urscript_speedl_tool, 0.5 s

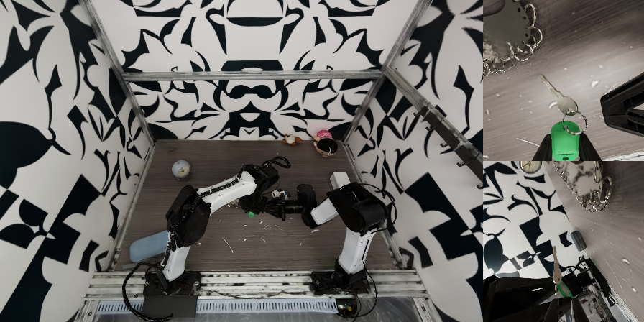R 98 795 385, -98 17 5, 13 90 -42, 13. L 48 783 364, 0 100 0, 94 0 -33, 21. Camera 885, 0 78 62, 100 -1 0

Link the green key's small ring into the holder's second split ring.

speedl(in_tool([0.001, -0.003, 0.000, 0.00, 0.00, -0.01]), a=5) # right
rq_move(224) # right
speedl(in_tool([0.000, -0.001, -0.001, 0.00, 0.00, 0.00]), a=5) # left
rq_move(232) # left
